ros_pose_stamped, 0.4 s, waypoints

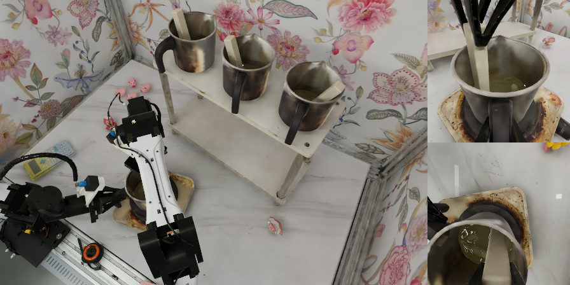R 272 57 182, -3 28 -96, 100 3 -2, 23. L 181 88 127, 76 -58 -29, -61 -80 0, 18. Camera 51 -301 880, 47 28 -84, 51 -86 0
right_pose: {position: {x: 0.2716, y: 0.0574, z: 0.1824}, orientation: {x: -0.689, y: -0.710, z: -0.089, w: 0.109}}
right_gripper: {position: 0.0229}
left_pose: {position: {x: 0.1807, y: 0.0884, z: 0.1271}, orientation: {x: 0.763, y: -0.256, z: 0.562, w: 0.191}}
left_gripper: {position: 0.0178}

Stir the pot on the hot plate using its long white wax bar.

right_pose: {position: {x: 0.2623, y: 0.0031, z: 0.1713}, orientation: {x: -0.615, y: -0.775, z: -0.073, w: 0.122}}
right_gripper: {position: 0.0000}
left_pose: {position: {x: 0.1806, y: 0.0880, z: 0.1249}, orientation: {x: 0.767, y: -0.263, z: 0.555, w: 0.186}}
left_gripper: {position: 0.0000}
